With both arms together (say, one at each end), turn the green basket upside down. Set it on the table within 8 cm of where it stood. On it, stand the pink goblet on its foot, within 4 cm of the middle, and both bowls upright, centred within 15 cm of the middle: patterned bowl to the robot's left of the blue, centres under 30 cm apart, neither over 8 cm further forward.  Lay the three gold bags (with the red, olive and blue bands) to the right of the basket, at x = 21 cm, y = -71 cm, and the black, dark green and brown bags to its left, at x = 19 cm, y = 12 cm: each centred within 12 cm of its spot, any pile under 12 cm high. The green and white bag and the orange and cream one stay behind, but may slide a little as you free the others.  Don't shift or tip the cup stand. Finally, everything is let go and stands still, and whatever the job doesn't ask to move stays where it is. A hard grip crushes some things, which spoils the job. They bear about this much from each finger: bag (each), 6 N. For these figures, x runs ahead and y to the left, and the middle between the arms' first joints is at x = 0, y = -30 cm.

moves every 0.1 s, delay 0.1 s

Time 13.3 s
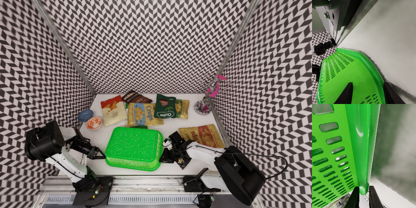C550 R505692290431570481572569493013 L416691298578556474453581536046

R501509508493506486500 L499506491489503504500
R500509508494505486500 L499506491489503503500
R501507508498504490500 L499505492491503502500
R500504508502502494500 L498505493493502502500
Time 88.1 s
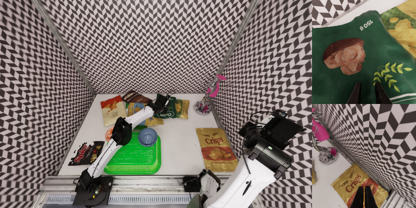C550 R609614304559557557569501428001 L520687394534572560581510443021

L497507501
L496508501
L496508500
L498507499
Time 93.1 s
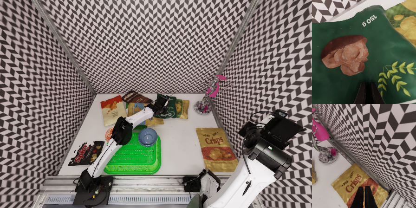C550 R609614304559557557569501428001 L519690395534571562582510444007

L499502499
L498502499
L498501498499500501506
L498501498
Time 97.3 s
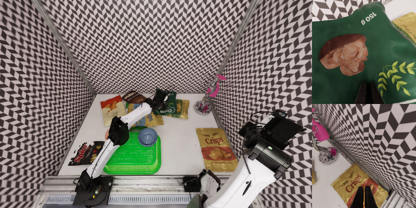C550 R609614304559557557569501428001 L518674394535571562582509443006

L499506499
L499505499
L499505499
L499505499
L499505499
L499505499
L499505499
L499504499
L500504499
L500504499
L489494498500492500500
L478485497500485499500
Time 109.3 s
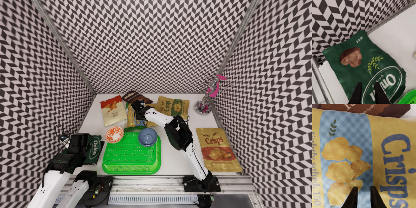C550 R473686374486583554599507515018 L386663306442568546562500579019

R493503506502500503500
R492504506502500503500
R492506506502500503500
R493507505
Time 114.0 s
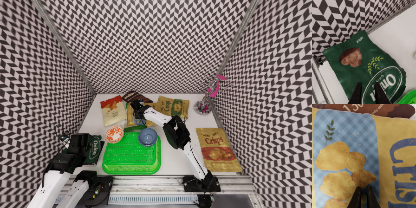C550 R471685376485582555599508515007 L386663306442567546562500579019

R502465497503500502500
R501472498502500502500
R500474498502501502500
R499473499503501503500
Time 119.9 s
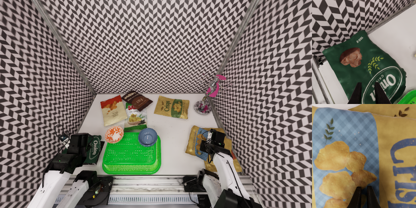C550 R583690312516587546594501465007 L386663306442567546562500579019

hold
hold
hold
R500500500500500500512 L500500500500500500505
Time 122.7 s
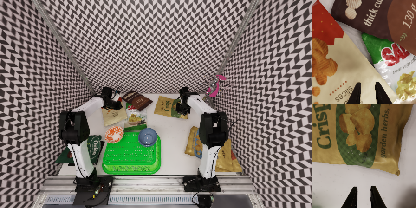C550 R545678374495597525598510481018 L428680394524586544594490469021

R475509551506510488500 L552514566527538490500
R486509530503508490500 L541508543520529492500
R496507512500507492500 L531502522513520493500
R505506496497505494500 L523497504507513495500
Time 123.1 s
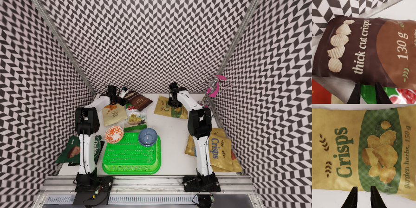C550 R536680390503594533597505477018 L437686413542575551582493443021

R505503496498504495500 L519495501505510495500
R504503498498503496500 L517497500503508496500
R503503498498503496500 L516498499502507496500
R502503498499502497500 L514499499501505496500
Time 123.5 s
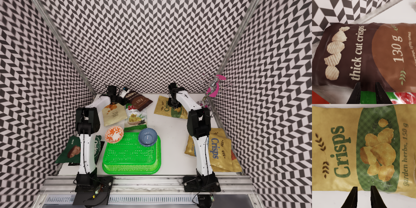C550 R537680390506595532597502474018 L439685414547572552578494438021

R502505498 L510502499501504497500
R501505498 L505504499
R500505498 L501505499
R499505498 L498506499
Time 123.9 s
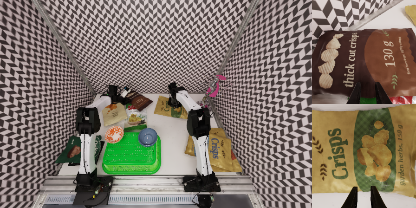C550 R538680390509594532596500472018 L442683414551569551575493434021

R499504498 L498505499
R499503498 L498503499
R499502498 L498502499
L498502499
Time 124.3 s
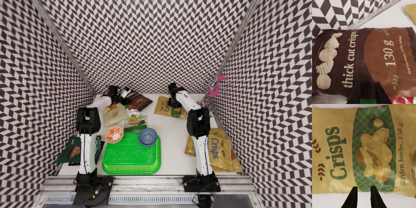C550 R539681390509595531596499472018 L443684414552569551575493434022

R498499501 L498502499
R498498501 L498501499
R499498501 L499502499
R499498501 L499502499
R499498501 L499502499
R499498501 L499501499
R499498501
hold
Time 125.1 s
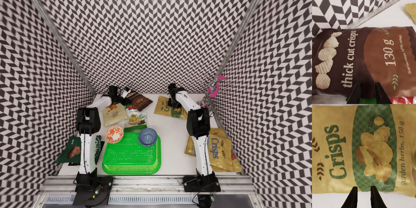C550 R538681389509595530596499472018 L442685414552569550575492434022

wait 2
L509500509
L518500517500498501500
L517500517
L521502515
L518504512497498500500
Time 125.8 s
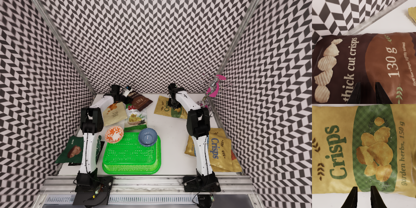C550 R538681389509595531596499473018 L446685418551569552575494434022

L515503514498498500500
L512504511497497500500
L509504505497498500500
L506506502497498500500
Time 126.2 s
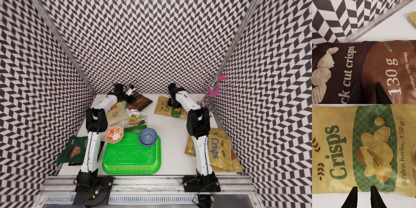C550 R538681389509595531596499473018 L451686423551569552575494434022

L503508500
L502509501
L502510501
L503510501
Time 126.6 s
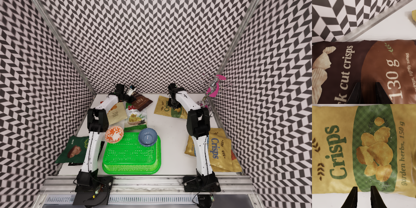C550 R538681389509595531596499473018 L452688422550570551576493435022

L503510501
L503509501
L503508500
L503506501
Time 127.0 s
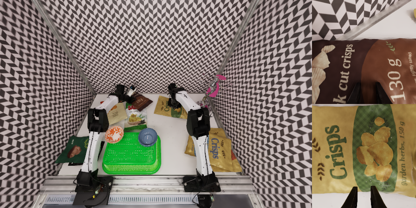C550 R538681389509595531596500473018 L452689423550570551576493435022

L503506501
L503505501
L503505501
L503503501
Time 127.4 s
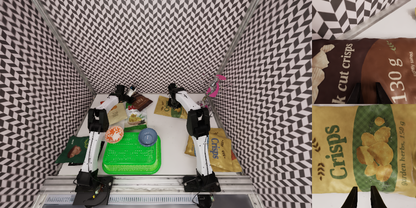C550 R538681389509595531596500473018 L452690423550570551576493435022

L502500501
L501497502
L500496502
L499496502
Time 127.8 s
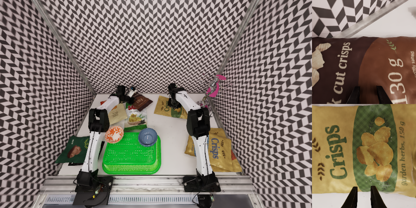C550 R538681389509595531596500473018 L453692422550571550576492436022

L499497501
L499497501
L499497501
L500497501
L500497501
L499497501
L499499500
hold
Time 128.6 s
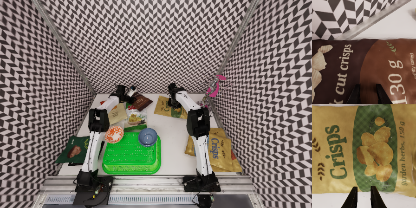C550 R538681389509595531596500473018 L453691423550570551576493436022

hold
L500502499
L500503499
L500504499
L500505499
L500506499
L500508499
L500509498
L500511498
L500513497
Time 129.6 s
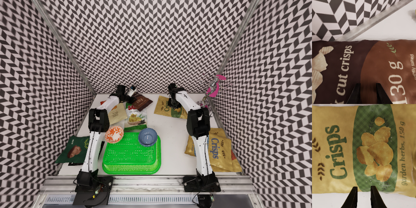C550 R538681389509595531596500473018 L453691423550569552576494436022

L500513497
L500514496
L500515496
L500516496
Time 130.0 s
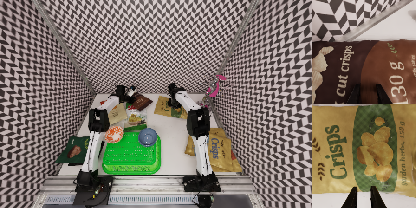C550 R538681389509595531596500473018 L453691423550569552576494435022

L500515496
L500515496
L500517496
L500516496
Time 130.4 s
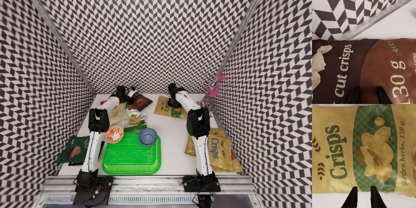C550 R538681389509595531596500473018 L453692423550569552576494435022

L500515497
L500517496
L500518495
L500519495
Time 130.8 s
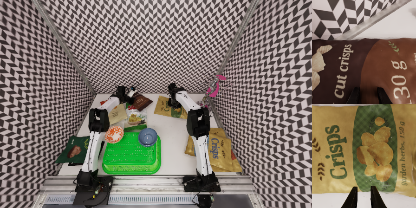C550 R538681389509595531596500473018 L453693424550569553576494435022

L500519495
L500500500500500500500
hold
hold
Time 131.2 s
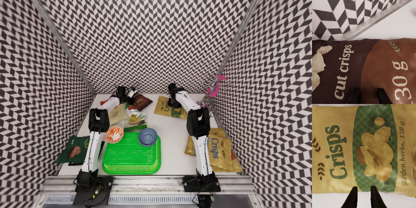C550 R538681389509595531596500473018 L453693424550568553576495435022

hold
L500500500500500500484
L500500500500500500484
L500500500500500500490
hold
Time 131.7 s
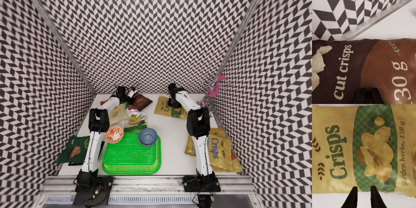C550 R538681389509595531596500473018 L453693424550568553576495435007

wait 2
L507495500500500500506
L514491500
L518481499
L521474497
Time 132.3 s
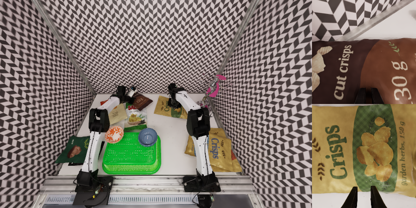C550 R538681389509595531596500473018 L454691424550568553576495436006

L515464493
L508455491
L501460492
L499460496
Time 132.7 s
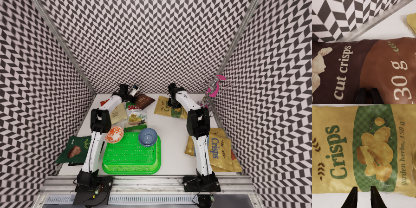C550 R538681389509595531596500473018 L459688422550570551576493435006

L499463499504499499500
L500468500504499499500
L500471500504500499500
L500472500504500499500
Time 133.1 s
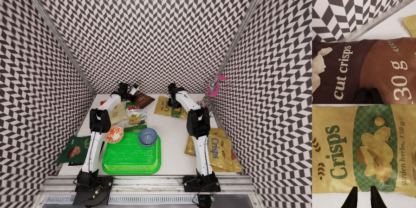C550 R538681389509595531596500473018 L459685422549570551576493435006

L500474501504500499500
L500481501
L500494500
L500504499
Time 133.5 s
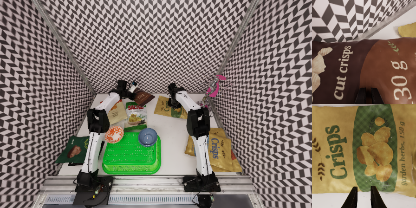C550 R538681389509595531596500473018 L459676422550568554576495435006

L500507499
L500507499
L500507499
L501507499
L500507499
L500507499
L500506499
L501506499
L501506499
L500506500
L500505500
L500504500
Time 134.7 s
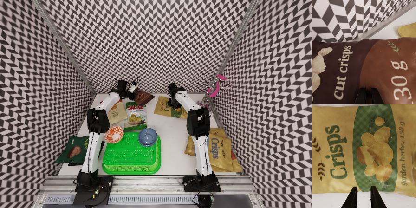C550 R538681389509595531596500473018 L459676422550568554576495435006

L501504500
L501504500
L500504500
L489495490500505501500
L479486480501511501500
L465474466502514501500
L451449461506515500500
L445432459510512498500
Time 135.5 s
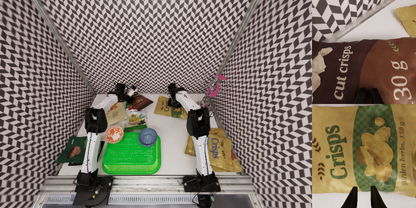C550 R538681389509595531596500473018 L452683414553573544571490431006

L448430457511511497500
L453445451509509498500
L456460447507508498500
L455470446505504499500
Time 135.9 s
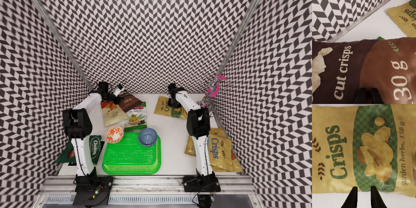C550 R538681389509595531596500473018 L433668401556569545568492427006

L452471447505501499500
L450469450507496500500
L449468450507492501500
L450470451507488503500
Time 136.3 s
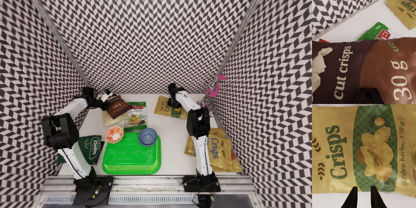C550 R538681389509595531596500473018 L415665385554570547572491431006

L449472453508484504500
L450475452507480505500
L449478450506476505500
L452480448505472505500
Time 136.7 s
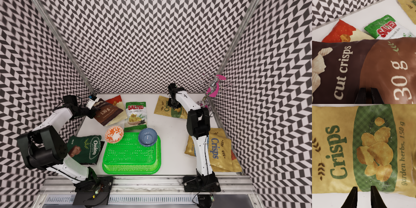C550 R538681389509595531596500473018 L398660368543569558584494446006

L454482445505470504500
L463487440504470503500
L468491436504471502500
L478500433503477502500
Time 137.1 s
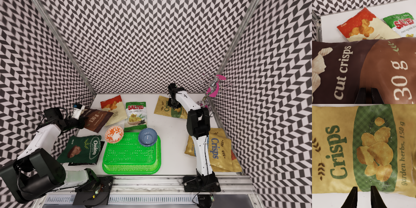C550 R538681389509595531596500473018 L385658348521568570596497474006

L484506432502482501500
L490518434501488501500
L495527436501494501500
L499536448502499502500
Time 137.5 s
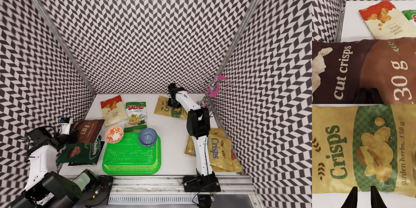C550 R538681389509595531596500473018 L376661326503567574600498499006

L500539460503502504500
L504535480504506505500
L504528494505507506500
L501523503505507507500
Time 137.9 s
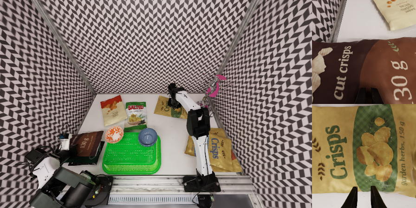C550 R538681389509595531596500473018 L376676312500569572600495504006

L499522505505505507500
L497511505505504507500
L496501505505503506500
L496493505505503506500
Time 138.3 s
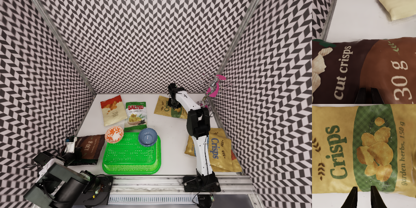C550 R538681389509595531596500473018 L377685312502569573600496501006

L498493504504503504500
L501494503503503503500
L501495502503502502500
L501495502503502502500
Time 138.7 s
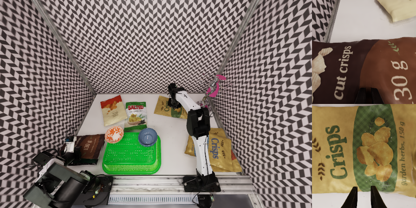C550 R538681389509595531596500473018 L376684312501567574600499500006

L501496501502501502500
L501497500
hold
L501502499
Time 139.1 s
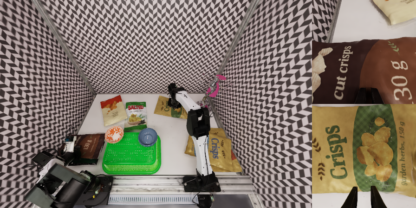C550 R538681389509595531596500473018 L376682313500565576600502498006

L501503499
L501502499
hold
hold
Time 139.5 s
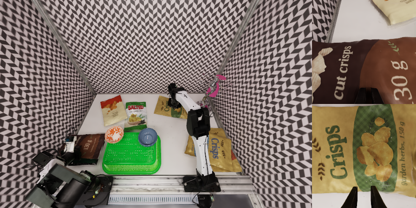C550 R538681389509595531596500473018 L376683313500565576600502498006

L500501500500500499516
L500501500500500499516
L500501500500500499512
hold
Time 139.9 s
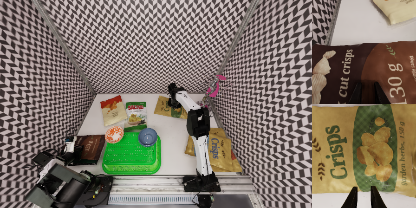C550 R538681389509595531596500473018 L376683313500566576600501499018

hold
hold
L500492490
L499483480
L501475479498503501500
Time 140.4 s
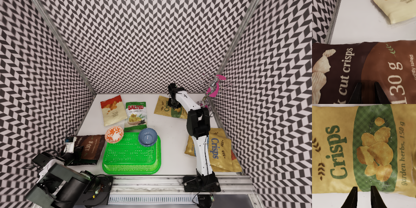C550 R538681389509595531596500473018 L375683311500566575600500500018

L506470485497508502500
L514472505491516504500
L518476519485521505500
L519477532479523510500
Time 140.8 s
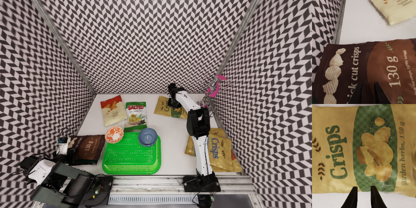C550 R538681389509595531596500473018 L374674309502568574600505493019

L513480533475520514500
L507483532474512520500
L502484531475507525500
L499483529477501530500
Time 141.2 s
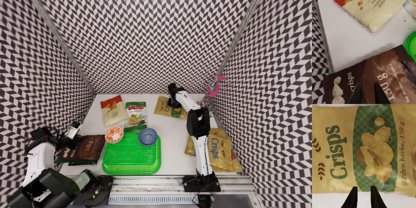C550 R538681389509595531596500473018 L382665324510580558591517461019

L495481529480498534500
L489487516486494527500
L483493502491491518500
L480497492494489510500
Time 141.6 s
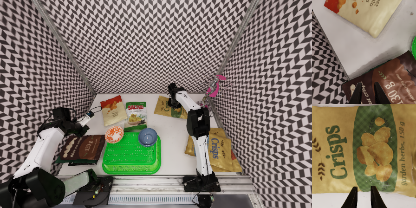C550 R538681389509595531596500473018 L387660335495588547579532448019

L485496493496492507500
L489495496498494505500
L491494498499495504500
L493495499499496503500
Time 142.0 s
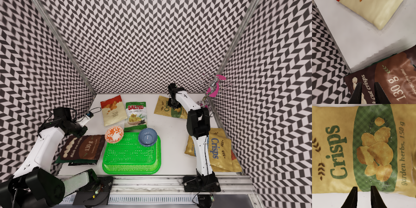C550 R538681389509595531596500473018 L384661333486590542580535451019

L496497500500498502500
hold
hold
hold
